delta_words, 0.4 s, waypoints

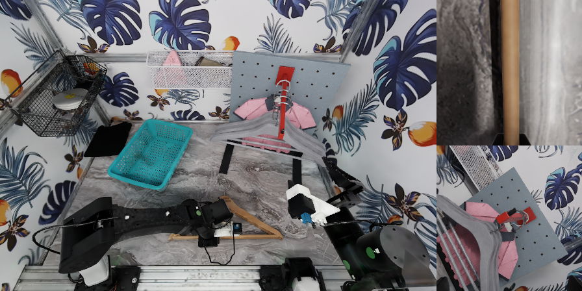R 202 374 220, -25 -2 97, 55 -83 12, 93. L -12 775 189, 25 97 0, 1 -1 -100, 10. Camera 798, 0 78 63, 100 0 0

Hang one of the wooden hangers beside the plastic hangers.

R right 0 open 1 L right 1 up 58 away 11 tipaway 17 cw 3 tipright 3 close 10
